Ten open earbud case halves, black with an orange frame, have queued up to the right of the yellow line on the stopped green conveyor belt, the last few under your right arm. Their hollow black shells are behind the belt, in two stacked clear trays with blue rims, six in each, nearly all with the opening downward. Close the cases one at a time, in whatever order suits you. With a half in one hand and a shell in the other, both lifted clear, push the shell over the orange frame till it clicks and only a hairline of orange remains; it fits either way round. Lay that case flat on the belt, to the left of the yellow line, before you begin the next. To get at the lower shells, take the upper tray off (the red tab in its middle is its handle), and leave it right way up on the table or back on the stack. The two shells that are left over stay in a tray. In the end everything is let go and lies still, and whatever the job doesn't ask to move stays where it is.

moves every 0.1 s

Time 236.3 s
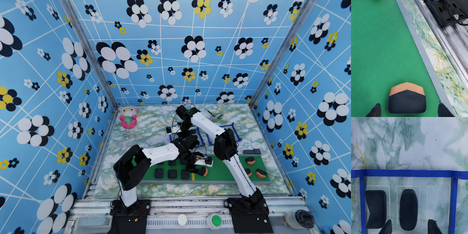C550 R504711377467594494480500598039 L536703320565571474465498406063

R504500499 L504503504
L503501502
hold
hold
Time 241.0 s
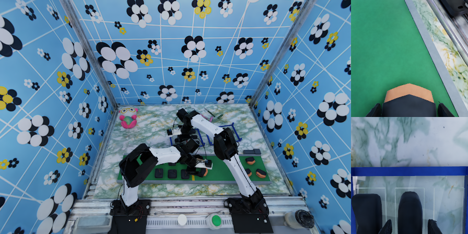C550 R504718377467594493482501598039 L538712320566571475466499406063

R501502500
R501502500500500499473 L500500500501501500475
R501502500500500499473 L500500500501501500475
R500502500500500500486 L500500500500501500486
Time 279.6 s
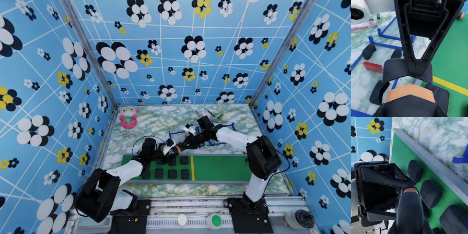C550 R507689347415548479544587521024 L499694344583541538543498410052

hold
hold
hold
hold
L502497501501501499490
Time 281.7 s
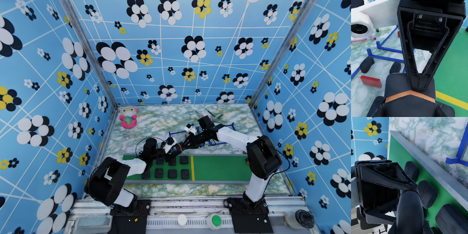C550 R508690348415550481546586520024 L503694347588529537540496408052

R496496496500498502490 L502492500504499497490
R497497499 L501494500503499498490
R497497499 L501494501503499498490
R498497499 L501495501503499498490
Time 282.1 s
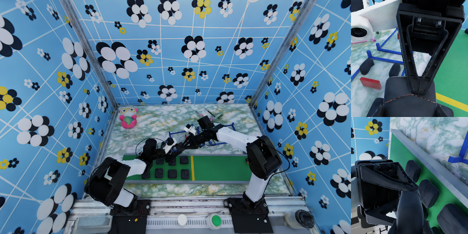C550 R508690347415549480546587520024 L504693347588527538540496408052

R498498499 L501495501503499499490
R498498500 L501495502503500499490
R498498500 L501495502
R498498500 L501495502
R498498500 L501495502
R498498500 L501495502
R498498500 L501495502
R498498500 L501495502
R498498500 L501495502
R498498500 L501495502
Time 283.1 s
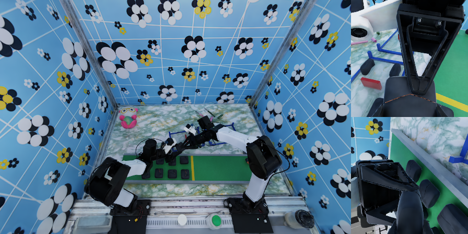C550 R508690347415549480545587521024 L504693347588527538541497409052

R498498500500499501516 L501495502
R498498500500499501516 L501495502
R499499500500500501511 L501496501
R506504509501503498500 L498502501
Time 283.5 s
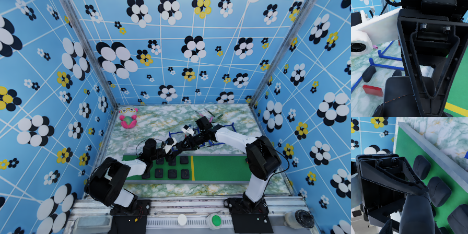C550 R505688344415546475541589522039 L504690347589523539540500408052

R508505512501505497500 L498506501497499502490
R507505510501504497500 L498506500497499502490
R508504510501504497500 L498506500497499502490
R509503509501503497500 L498506500497500502490
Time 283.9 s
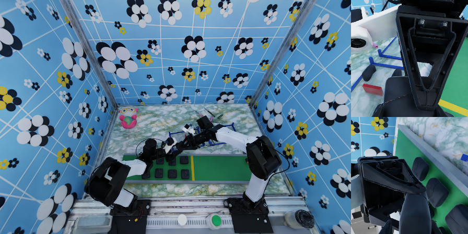C550 R506688346414546477541589521039 L504691347589524539540500408052

R513499509501502497500 L498504500
R518495509501501497500 L499502499
R527496507502502495500
R533499503503503493500
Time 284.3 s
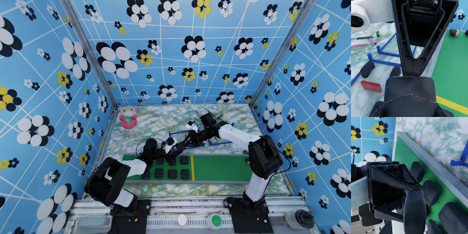C550 R512686350414547480543588522039 L504692347589526538540498408052

R541504496505504490528 L492502499503502507490
R546503492509505487528 L484504500505504515490
R536504490508503489515 L486503500504504514490
R537508490508503487500 L480507497504506516490
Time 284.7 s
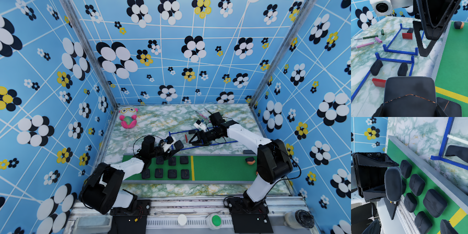C550 R522685351416553488549583525066 L501690349586531540540506409052

R541515490507504485500 L474517491501508519490
R541517488505504485500 L472519491500508518490
R545515489507505485500 L470516489500509516490
R546514489508505484500 L467516486499511516490
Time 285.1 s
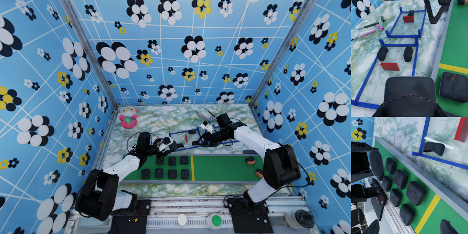C550 R534687350422562497559575529067 L491693350581545538534517408052

R546516487507505484500 L466515485498511514490
R548516487507505483500 L466513483497511513490
R548518486506504482500 L466514480495512511490
R549518486506504482500 L466514478493512510490
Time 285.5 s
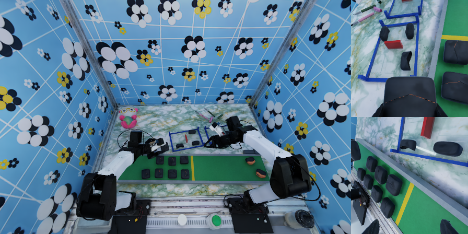C550 R547689349430571508569565532067 L478695350575557535527522406052

R551519485505504481500 L466514476490512508490
R551519484505504481500 L467517472487511506490
R552520483504504480500 L467519469484511505490
R537517484502502485500 L480514471486509502490
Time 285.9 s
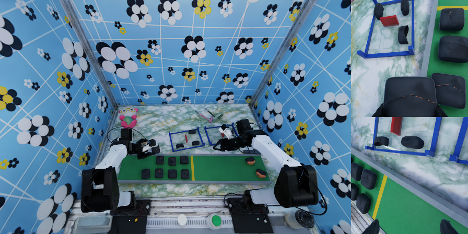C550 R561692347441579518579552532067 L464698347570566528520519404052

R537517484501502485500 L481513468485510500490
R540518483501502484500 L478514465482510500490
R548519481501504482500 L469516464479509501490
R538516483500503485500 L479513467482508500490
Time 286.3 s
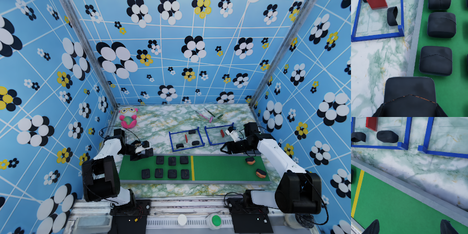C550 R572695346452584525586541530067 L454701344568571517514510402052

R537517482500502485500 L493513470486507499490
R540520482499502484500 L503513474489506497490
R546522480499503483500 L505516479490504497490
R537518483499502486500 L505515481490502497490
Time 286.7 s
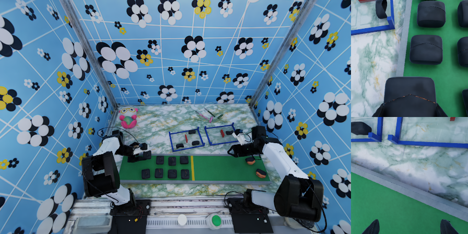C550 R584698343463588529592530527067 L453703341568572512509508401052

R536518483499501485500 L505517482490501497490
R538519483499501484500 L505519482490500497490
R543520482499502484500 L505522483490500496490
R536517484499502486500 L505520483490500496490
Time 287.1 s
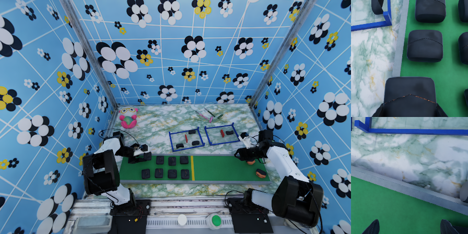C550 R595702341474591531595519524067 L453706341568572511508507401052

R530515486499500487500 L505516484491500497490
R526513487499500488500 L505512484491500497490
R525513486498500489500 L505511483491500497490
R523512486498501490500 L506511482490500496490
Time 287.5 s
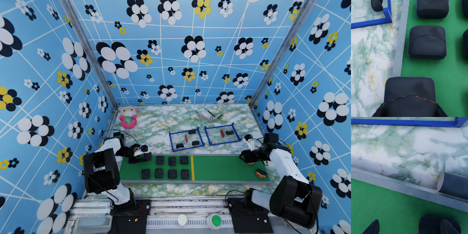C550 R602705339482592534597510523067 L452708342568573512508508401052

R518512487497500491500 L506511481490500496490
R515511488497500492500 L506511481490500496490
R513510488497501493500 L506510481490500496490
R512510488497501494500 L506510482490500496490
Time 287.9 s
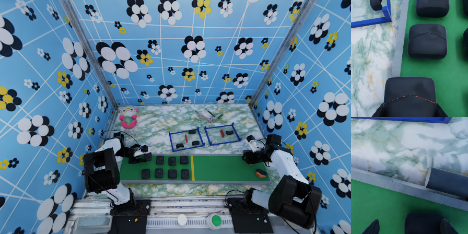C550 R606706339486593535597505523067 L452709342568573511508508401052

R512510487496501494500 L506510481490500496490
R512509487496501494500 L506510481490500496490
R509509488496501495500 L506509481490499496490
R506509488496501496500 L506508481490499496490
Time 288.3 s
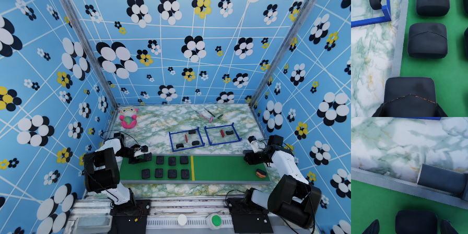C550 R609706338489593535597502523067 L452709341568573512508508401052

R503508489496501497500 L506508481490499496490
R502508489496501497500 L506507482490499496490
R502508489496502497500 L505506484491499496490
R502507488496502497500 L504503489493499497490
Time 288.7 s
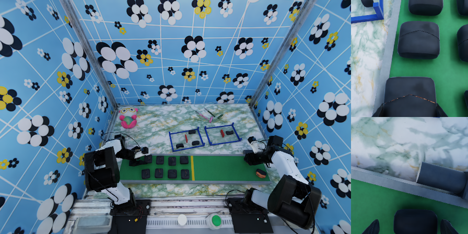C550 R609707337491593534597501523067 L453711338569572508508503400052

R502505490496501498500 L503500493495500498490
R502503494497501499500 L502498496497500498490
R500502496 L502498498
R499502497 L501498501
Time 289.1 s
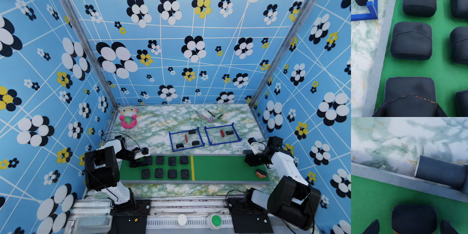C550 R610708336493594533598500522067 L454712336570571505508498400052

R499502497 L501498502
R499501498 L500498503
L500498503
L500498503
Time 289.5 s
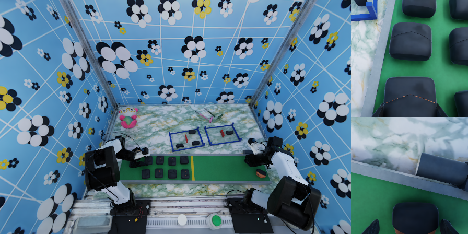C550 R610708335493595532598500522067 L454712336570571504508498400052

L500498503
L500499503
L500499502
hold
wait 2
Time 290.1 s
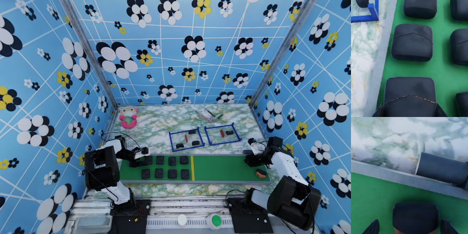C550 R610708335493595532598500522067 L454711337570571505509498400052

R501500504 L500500501501500501514
R504500508 L500500501501500501511
R504505508 L500494501501500501508
R504508509 L500488501
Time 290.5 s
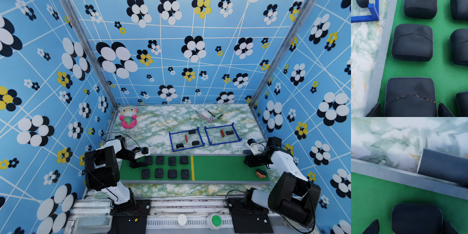C550 R610711335491595529598503522067 L454711337570571505509499400063

R504505509504499498500 L500481501
R502504507504499499500 L500477499
R501503505503499499500 L501477497
R501502504 L501481495
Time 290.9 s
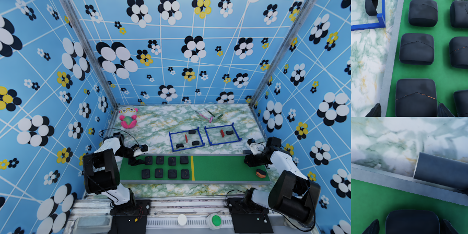C550 R611712336492595530598501522067 L454705338570571507509501400063

R501502504 L501484494
R500502503 L501487494
R500502503 L501487495
R500502503 L501487496
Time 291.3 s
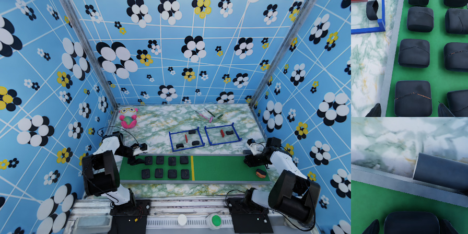C550 R611712336492595531598501522067 L454702338570571506509499400063

R500502503 L500488497
R500502503 L500491497
R500502503 L500494497
R500502503 L500496497
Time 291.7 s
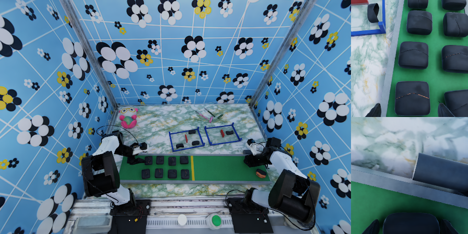C550 R611713336492595531598501522067 L454700337570571505509499400063

R500501502 L500496497
R499501502 L500497498
R499500502
R500500502
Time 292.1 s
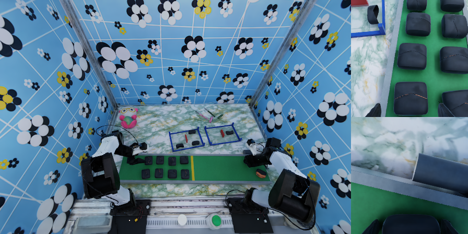C550 R611713337492595531598501522067 L454699337570571506509499400063

hold
hold
hold
hold
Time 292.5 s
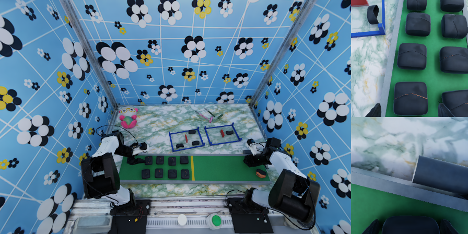C550 R611713337492594532597500523067 L454699337570571505509499400063

R500500500500500500472
R500500500500500500472
R500500500500500500485
R500500500500500500487
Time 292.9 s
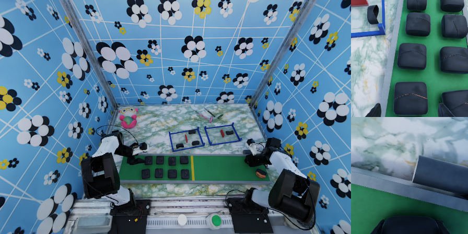C550 R611713337492594532597500523052 L454699337570571505509499400063

R500500500500500500487
R500499500500500500487
R500494500
R500489500
R500479500
R501470501
R489467503501495499490
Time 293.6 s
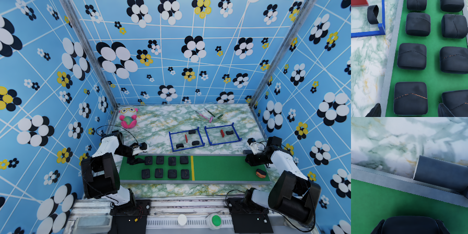C550 R611709337492594532597501523052 L454699337570571505509499400063

R476471502501490499490
R462480499499485499490
R457484498499482500490
R467487499499487499490
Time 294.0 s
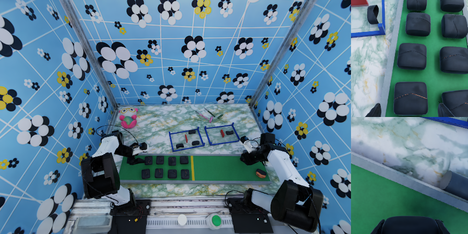C550 R599705337486595530592501540052 L454699337570571505509499400063

R468488499500487499490
R465488501501486499490
R466489501501487499490
R465490502501487499490
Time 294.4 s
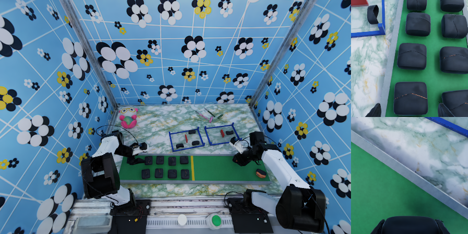C550 R587704336480595525583503556052 L454699337570571505509499400063

R464490502501487499490
R465490503502487498490
R464493503502487498490
R463495504502486499490
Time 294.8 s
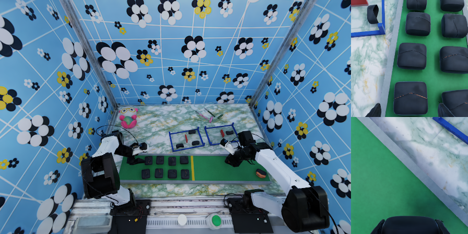C550 R574703334475595521571503571052 L454699337570571505509499400063

R465496506502487499490
R463496508503487499490
R460496509504486500490
R462497508504487500490
